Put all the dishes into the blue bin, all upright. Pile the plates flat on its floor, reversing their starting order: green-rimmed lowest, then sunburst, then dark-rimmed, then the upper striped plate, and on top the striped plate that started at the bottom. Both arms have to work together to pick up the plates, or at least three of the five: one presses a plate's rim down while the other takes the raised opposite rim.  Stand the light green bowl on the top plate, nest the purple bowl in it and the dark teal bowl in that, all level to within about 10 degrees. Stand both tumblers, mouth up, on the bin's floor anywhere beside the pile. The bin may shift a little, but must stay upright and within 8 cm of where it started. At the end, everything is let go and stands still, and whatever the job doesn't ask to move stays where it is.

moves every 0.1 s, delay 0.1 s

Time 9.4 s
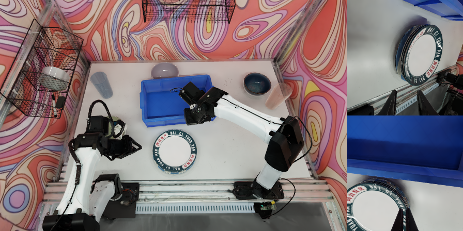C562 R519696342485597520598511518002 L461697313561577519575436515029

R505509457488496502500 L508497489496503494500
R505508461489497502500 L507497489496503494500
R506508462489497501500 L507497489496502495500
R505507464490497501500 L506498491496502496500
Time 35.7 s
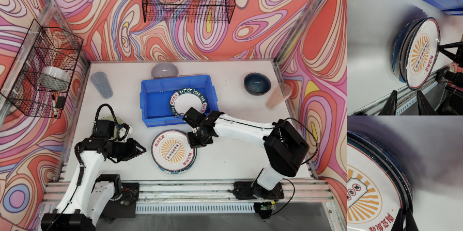C562 R521717323481598500596519521003 L465702311566574517572432514027

R502503499 L501502496
R503503499 L500502498
R503503499
R503503499
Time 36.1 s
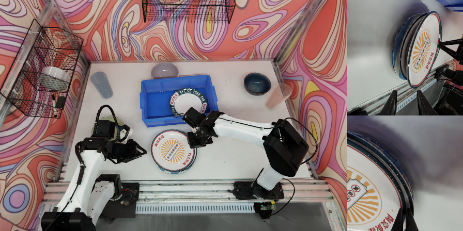C562 R521718323481598500596519521003 L466702310566574514572432516028

R503503499
R503502499
R503502499
R503502499
R503502499 L509508504
R503502499 L516514506
R503502499 L516514507
R503502499 L513512513502496501500
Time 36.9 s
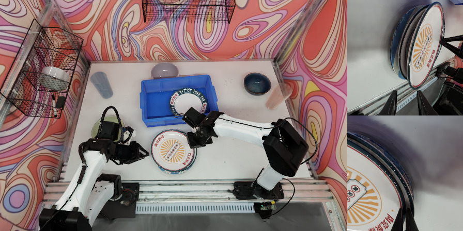C562 R520718323480598500596519521003 L469705308568573509572432515028

R504502499 L510510517504495502500
R504502499 L509511516504495502500
R504502499 L507509516504495502500
R504502499 L505507516504495502500
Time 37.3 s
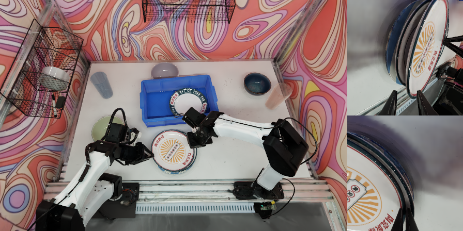C562 R520718323480598500596519521003 L473709308568573509571432516028

R504502499 L505505515505496502500
R504502499 L505505514504496502500
R504502499 L505506513504496502500
R504502499 L505506513504496502500
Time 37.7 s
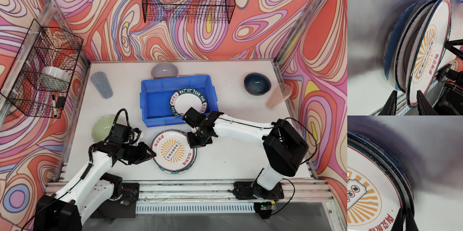C562 R520718323480598500596519521003 L475712309568573509571432516028

R504502499 L503504512504496502500
R504502499 L501501512505497502500
R504502499 L500499512505497502500
R504502499 L499499510505497502500
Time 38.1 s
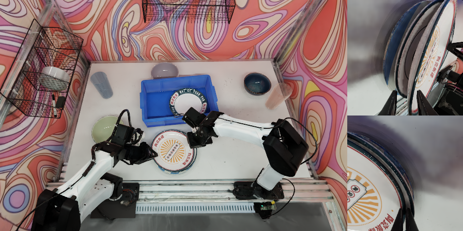C562 R520718323480598500596519521003 L477713310568573509571432517028

R504502499 L499499509504497502500
R504502499 L499499509504497502500
R504502499 L499499508503498502500
R504502499 L499499506503499501500
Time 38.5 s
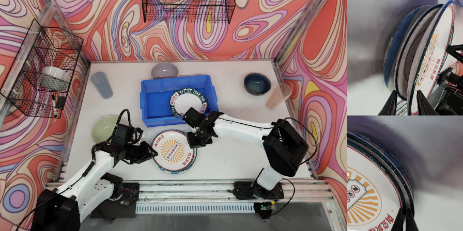C562 R520718323480598500596519521003 L477714311567574512572433517028

R504502499 L500499503
R504502499 L500498502
R504502499
R504502499
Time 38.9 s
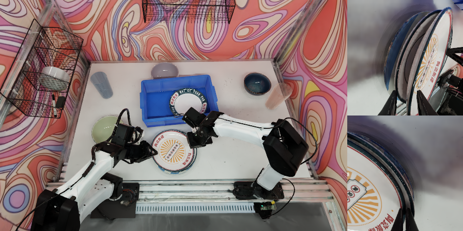C562 R520718323480598500596519521003 L476713312566574514572433516028

R504502499
R504502499
R504502499 L502498500500500500472
R504502499 L503497500500500500472
R504502499 L502497501500500500489
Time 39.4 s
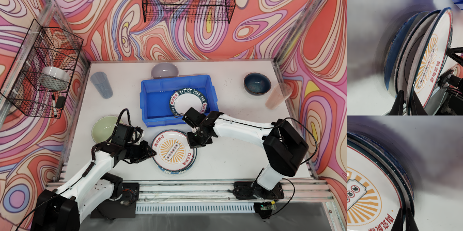C562 R520718323480598500596519521003 L477713312566574514572432516008

R504502499
R504502498
R504502499
R512491497 L499488499
R520481495 L497476499
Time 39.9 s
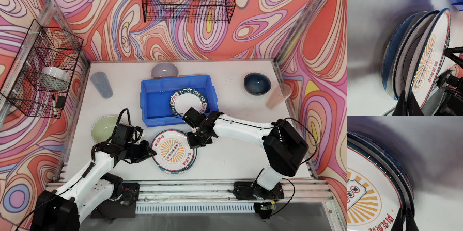C562 R520718323480598500596520521003 L477713313566574514572432516005

R530476491 L497463499500500499496
R539470488 L499452500502500495496
R541467490 L504445502504501491496
R537468492 L507446502504501489496
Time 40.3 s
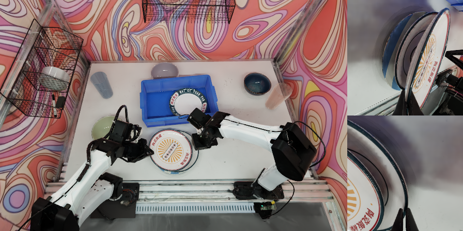C562 R527715319482598497596518519003 L475705312563577514574436519005

R526473495503498501500 L509455499503502488496
R522476496503498501500 L511460497502503487496
R519478497502498502500 L512462497502503487496
R518478498503498502500 L513461499503503487496
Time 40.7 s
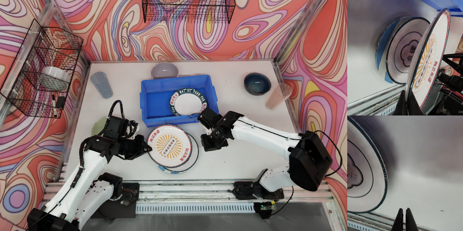C562 R536711316484599497597517519003 L474697312564576516573435520005

R515479499503498502500 L514461501504503486496
R512480498503498503500 L513467501504503487496
R511482499503499503500 L513473501504503487496
R511482499503499503500 L512476501504503488496
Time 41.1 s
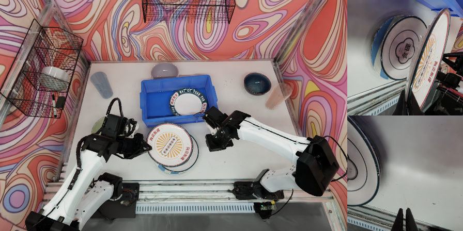C562 R540709315484599497597516520003 L474693312565574515572433520005

R510481499503499503500 L512476502504503488496
R510481499503499503500 L512477502504503489496
R507483500503499503500 L512477502504503489496
R505485500503499503500 L512478502504503489496
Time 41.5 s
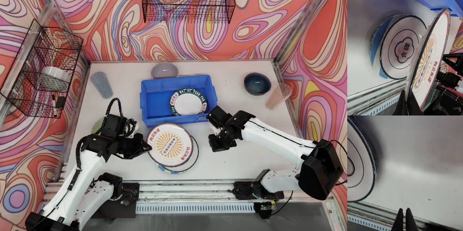C562 R542707315484599497597516519003 L474692312566573516571432520005

R503486501503499503500 L510482502504503491496
R502486502503499503500 L508487502503503493496
R502486502503499503500 L506493501502502495496
R501486502503499503500 L504496501501502497496
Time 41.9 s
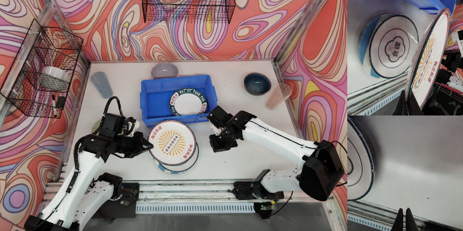C562 R543707314484599497597516520003 L477688312571568516566427517005

R500487503503499503500 L502499501
R499490503502499503500
R498493503
R497495503
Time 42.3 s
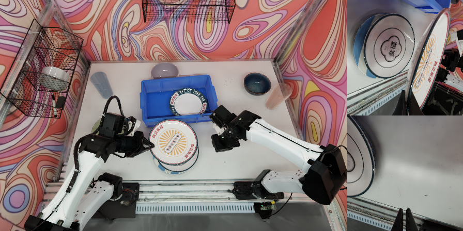C562 R545705314483599498596517521003 L477687312573566516564425516005

R496497502
R497498501
R498499500
hold
